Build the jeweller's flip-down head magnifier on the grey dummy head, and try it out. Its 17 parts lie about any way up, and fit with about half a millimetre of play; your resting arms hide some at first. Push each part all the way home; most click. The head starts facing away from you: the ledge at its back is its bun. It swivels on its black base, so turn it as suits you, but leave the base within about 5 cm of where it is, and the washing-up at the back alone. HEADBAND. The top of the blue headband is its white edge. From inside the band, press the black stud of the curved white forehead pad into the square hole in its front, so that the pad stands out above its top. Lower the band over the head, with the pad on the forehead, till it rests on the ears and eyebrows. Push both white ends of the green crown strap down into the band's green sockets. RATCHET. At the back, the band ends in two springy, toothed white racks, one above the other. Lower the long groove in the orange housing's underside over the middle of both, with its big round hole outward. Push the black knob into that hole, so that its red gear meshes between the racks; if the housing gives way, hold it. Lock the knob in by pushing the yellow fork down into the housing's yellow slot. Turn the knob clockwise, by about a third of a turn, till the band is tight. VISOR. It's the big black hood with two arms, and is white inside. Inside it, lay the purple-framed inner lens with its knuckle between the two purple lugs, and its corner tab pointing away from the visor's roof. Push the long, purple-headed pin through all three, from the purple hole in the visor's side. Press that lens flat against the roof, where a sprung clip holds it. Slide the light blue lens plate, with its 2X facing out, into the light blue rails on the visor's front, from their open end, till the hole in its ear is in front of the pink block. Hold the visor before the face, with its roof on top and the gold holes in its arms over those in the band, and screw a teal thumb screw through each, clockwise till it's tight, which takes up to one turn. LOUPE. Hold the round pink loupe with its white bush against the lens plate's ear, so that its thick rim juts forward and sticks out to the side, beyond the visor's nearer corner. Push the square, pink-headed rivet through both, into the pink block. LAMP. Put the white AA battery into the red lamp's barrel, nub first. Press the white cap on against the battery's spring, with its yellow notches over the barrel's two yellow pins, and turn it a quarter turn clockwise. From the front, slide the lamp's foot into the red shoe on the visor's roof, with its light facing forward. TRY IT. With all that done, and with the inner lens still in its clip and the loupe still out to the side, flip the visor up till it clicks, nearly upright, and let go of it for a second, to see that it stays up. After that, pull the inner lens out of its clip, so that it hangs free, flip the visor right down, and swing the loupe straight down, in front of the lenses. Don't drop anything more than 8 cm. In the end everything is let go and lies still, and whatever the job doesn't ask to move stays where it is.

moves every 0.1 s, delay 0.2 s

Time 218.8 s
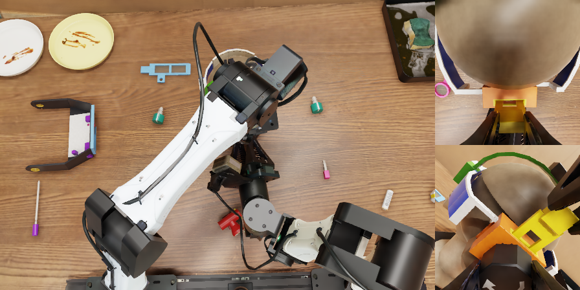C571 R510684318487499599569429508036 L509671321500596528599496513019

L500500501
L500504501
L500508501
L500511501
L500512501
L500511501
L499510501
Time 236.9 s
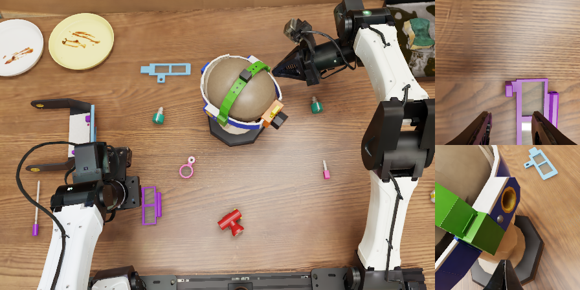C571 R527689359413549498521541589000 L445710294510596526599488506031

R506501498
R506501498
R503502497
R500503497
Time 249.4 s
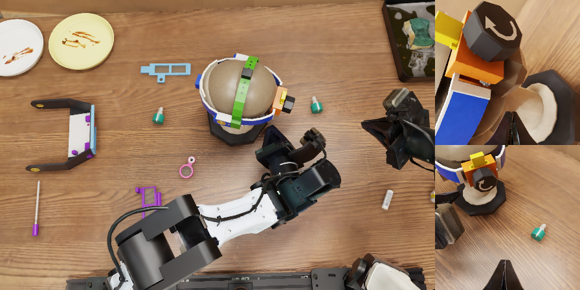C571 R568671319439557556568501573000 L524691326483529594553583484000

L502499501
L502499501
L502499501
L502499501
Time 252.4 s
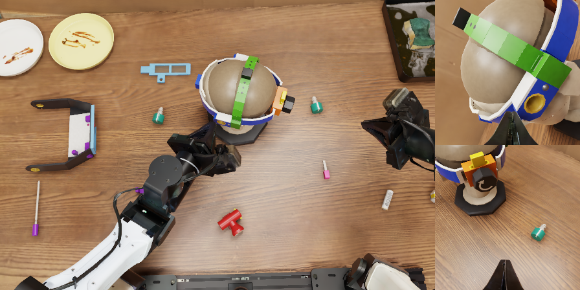C571 R568671319439557556568501573000 L493678323544521587540582460000

L498529495497506506500
L497529494497506505500
L497528494497505505500
L496528494496505505500
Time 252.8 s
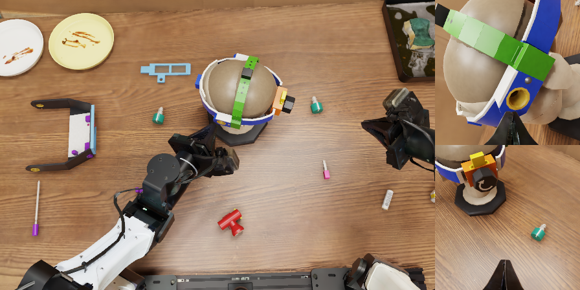C571 R568671319439557556568501573000 L493683323548522585535584458000

L497525494496504505500
L497521494496503504500
L497519493497503503500
L497519493497503503500
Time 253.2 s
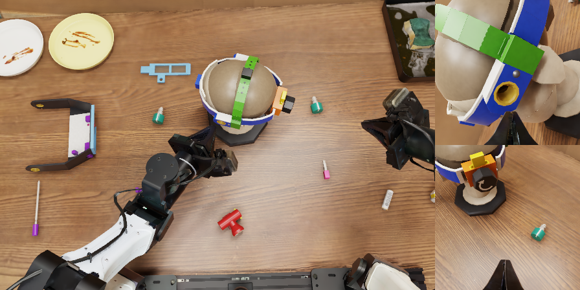C571 R568671319439557556568501573000 L493686324550523583532584457000

L496519494497502503500
L496520494496502503500
L498515495497502502500
L499507497
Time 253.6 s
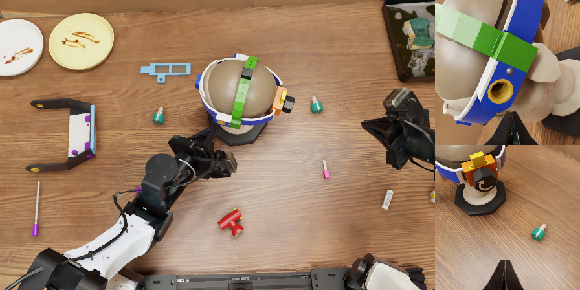C571 R568671319439557556568501573000 L492688323551525583531584456000

L500503498
hold
hold
hold
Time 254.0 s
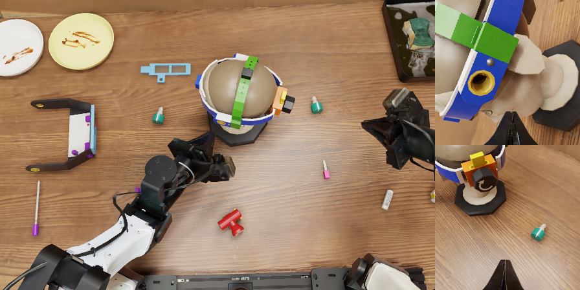C571 R568671319439557556568501573000 L492690322552527581529584454000

hold
L506503510
L513506519
L520505521499499499500
L524494522
L528487511503506497500
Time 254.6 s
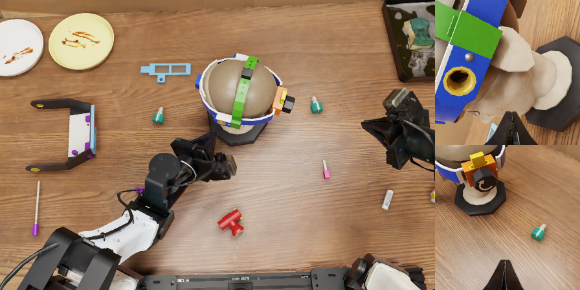C571 R568671319439557556568501573000 L492694323551529581528583452000

L528487502502512496500
L527487499502504497500
L528488498502496497500
L526489501502485497500
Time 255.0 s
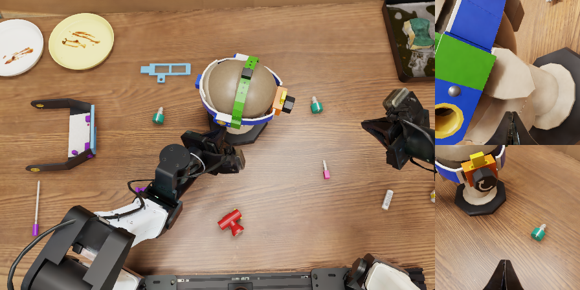C571 R568671319439557556568501573000 L499695327555529578526583450000

L525488504502478496500
L520486509502473496500
L511486514502467496500
L506488514501465496500
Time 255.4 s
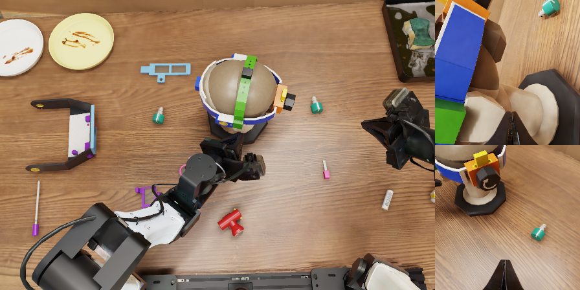C571 R568671319439557556568501573000 L509696324550530581529583452000

L505488514502464496500
L504487513503464495500
L504486512503464495500
L505485512504467494500
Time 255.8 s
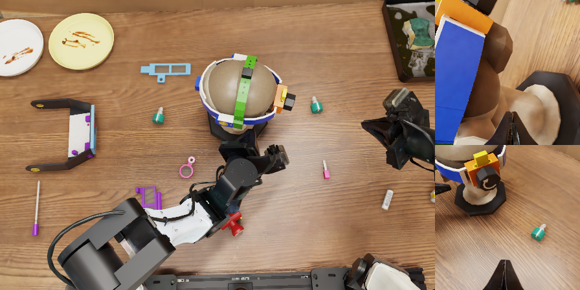C571 R568671319439557556568501573000 L514696326525532591539583460000

L506483512506470493500
L509482514507487493500
L513482516507502493500
L513486514511504497500
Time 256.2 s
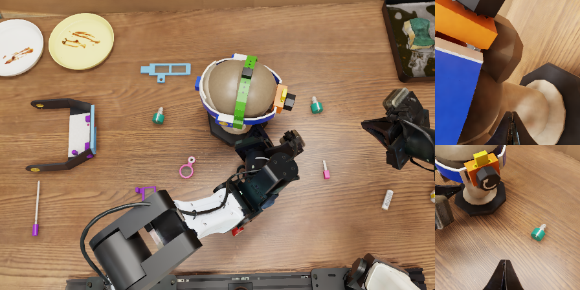C571 R568671319439557556568501573000 L517697330501533594546584470000

L511496512512501502500
L504501510515493505500
L500502508517487507500
L500502510514492507500
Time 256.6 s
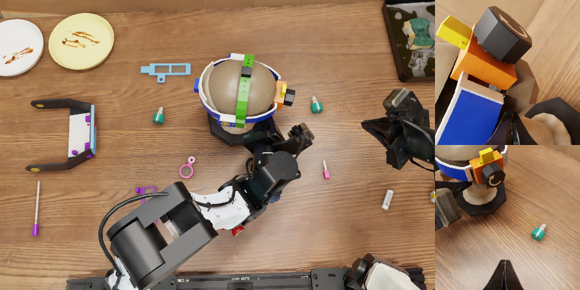C571 R568671319439557556568501573000 L523692334506518598555581482000

L501501515510498509500
L500499504505500507500
L499498496502499505500
L498498489500498503500
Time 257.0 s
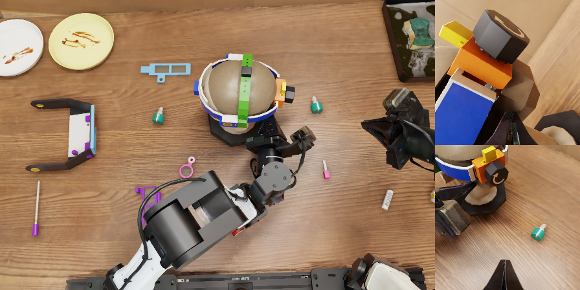C571 R568671319439557556568501573000 L524693336501502600553584497000

L497500485
L497497485
L501493484
L502491485
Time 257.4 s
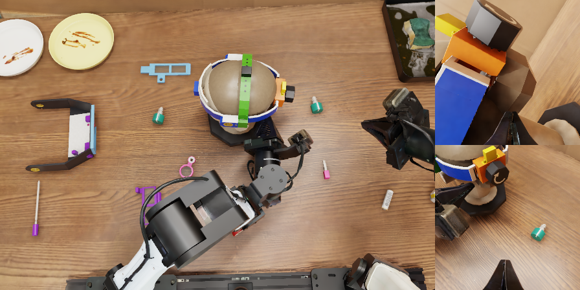C571 R568671319439557556568501573000 L522695334501502600549587497000

L501490486
L500489486502498498500
L500488486502498498500
L501488489
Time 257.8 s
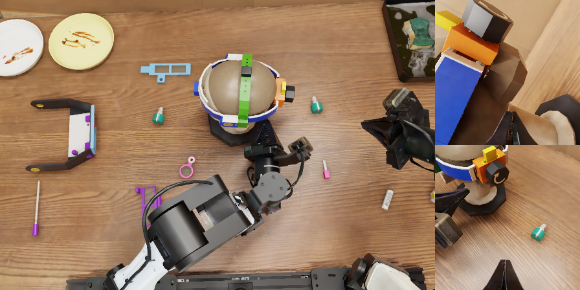C571 R568671319439557556568501573000 L522696331501503600548587497000

L501488492501499498500
L501487495501499497500
L501486495502499497500
L502486495502499496500
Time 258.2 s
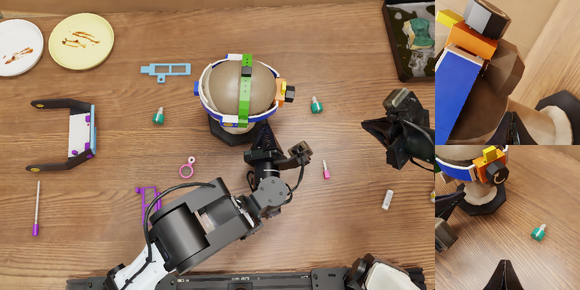C571 R568671319439557556568501573000 L522696329501503600548588497000

L502486495502499497500
L502488496501499497500
L501492498
L500497499
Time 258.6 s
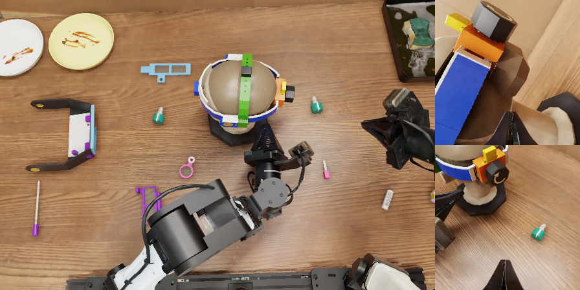C571 R568671319439557556568501573000 L522694328501502600549587498000

hold
hold
hold
hold
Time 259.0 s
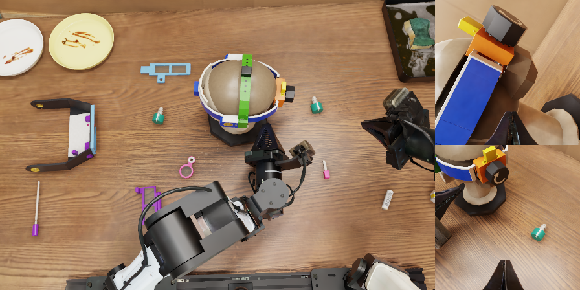C571 R568671319439557556568501573000 L522693328500501600550587499000

hold
hold
L498486485500502502500
L495472470499504506500
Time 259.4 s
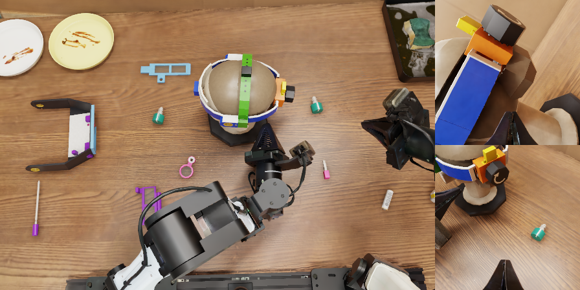C571 R568671319439557556568501573000 L522693328500502600550587499000

L485460472499507511500
L476457483499509515500
L468469494498511519500
L468480499497514521500
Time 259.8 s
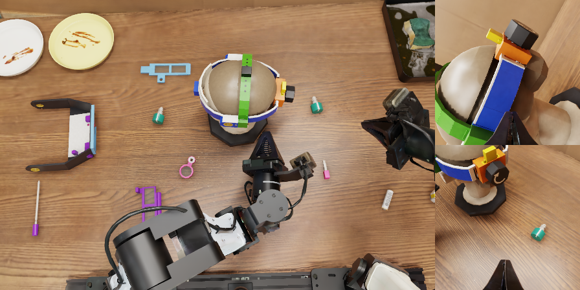C571 R568671319439557556568501573000 L520684319505504600543590494000

L468493501496516522500
L472502499496518522500
L475513497495519521500
L479521497495520520500
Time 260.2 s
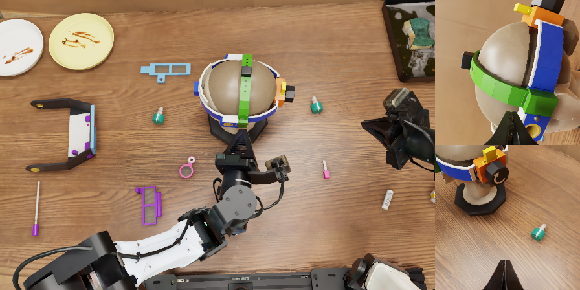C571 R568671319439557556568501573000 L506676318514511598523596486000

L489520497496517515500
L498522501497514511500
L502523504497512509500
L499525506497509508500
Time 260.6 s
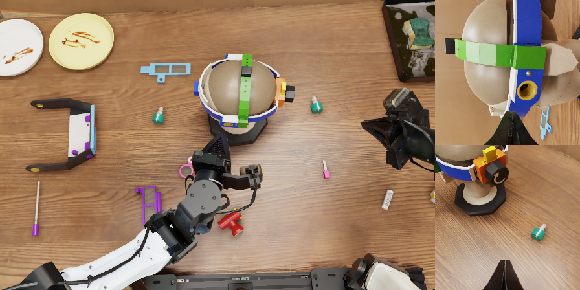C571 R568671319439557556568501573000 L497679317523519595506598479000

L499527505496507508500
L500525504497506507500
L499522504497505506500
L498521504497505506500
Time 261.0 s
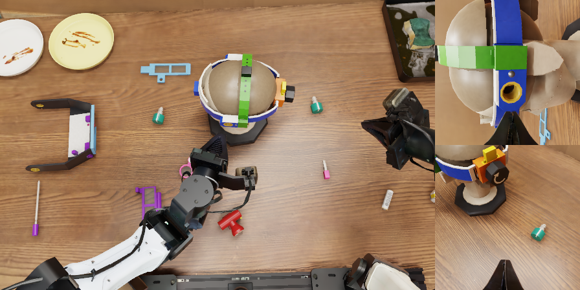C571 R568671319439557556568501573000 L497683318530522593499597477000

L497520504497504506500
L498520504497504506500
L498519504497504505500
L498516503498503504500
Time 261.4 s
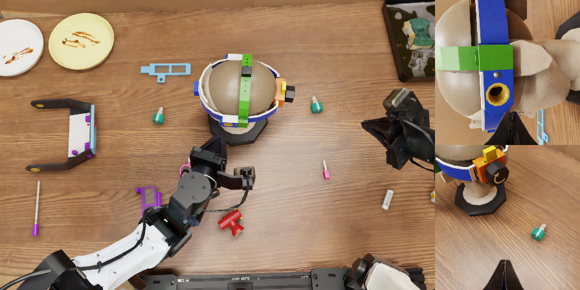C571 R568671319439557556568501573000 L497686319532523592497597476000

L498514501498503504500
L498513501498502504500
L498513501498501504500
L498512501498501504500
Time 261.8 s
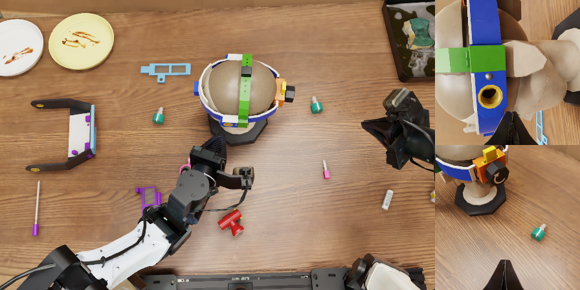C571 R568671319439557556568501573000 L497687320534524591495597476000

L497512501498501504500
L498510501498501503500
L499506500
L500503500
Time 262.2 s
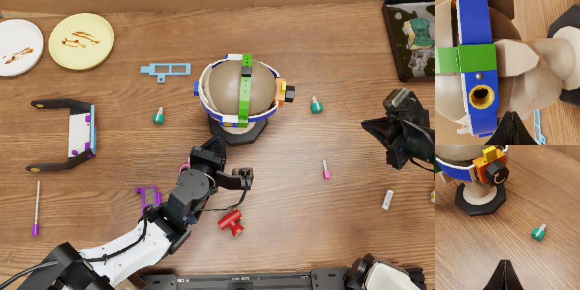C571 R568671319439557556568501573000 L496689320533526591493597475000

hold
hold
hold
hold
